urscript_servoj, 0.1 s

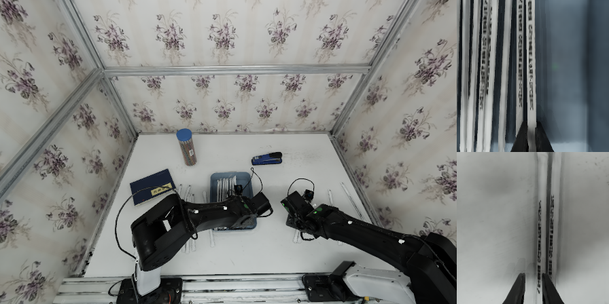R joints 32 76 32 -34 21 54, 221 -229 33, 39 -18 -90, -39 -92 1, 16. L joints -59 111 68 -35 -20 -58, 247 9 23, 41 2 -91, 3 -100 -1, 6. Camera -60 51 789, 65 -1 -76, -2 -100 0
servoj([0.5620, 1.3311, 0.5648, -0.5911, 0.3703, 0.9400]) # right
rq_move(210) # right
servoj([-1.0344, 1.9311, 1.1836, -0.6086, -0.3563, -1.0144]) # left
rq_move(238) # left

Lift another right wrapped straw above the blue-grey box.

servoj([0.5562, 1.3087, 0.5617, -0.6079, 0.3570, 0.9457]) # right
rq_move(209) # right
rq_move(244) # left
